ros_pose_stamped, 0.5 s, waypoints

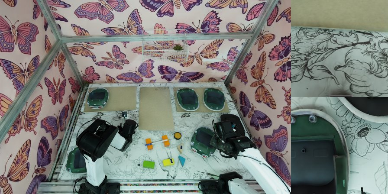R 201 -316 101, 41 -22 -88, -57 -82 -6, 44. L 381 202 13, 84 15 -52, 16 -99 -4, 22. Camera -116 61 883, 63 1 -77, -1 -100 -2
right_pose: {position: {x: 0.2012, y: -0.3156, z: 0.1009}, orientation: {x: 0.924, y: -0.299, z: 0.237, w: 0.042}}
right_gripper: {position: 0.0441}
left_pose: {position: {x: 0.3806, y: 0.2019, z: 0.0129}, orientation: {x: -0.869, y: -0.060, z: -0.487, w: 0.055}}
left_gripper: {position: 0.0223}

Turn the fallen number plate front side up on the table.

right_pose: {position: {x: 0.2014, y: -0.3158, z: 0.1010}, orientation: {x: 0.924, y: -0.299, z: 0.237, w: 0.042}}
right_gripper: {position: 0.0443}
left_pose: {position: {x: 0.3836, y: 0.1986, z: 0.0154}, orientation: {x: -0.858, y: -0.074, z: -0.507, w: 0.046}}
left_gripper: {position: 0.0000}
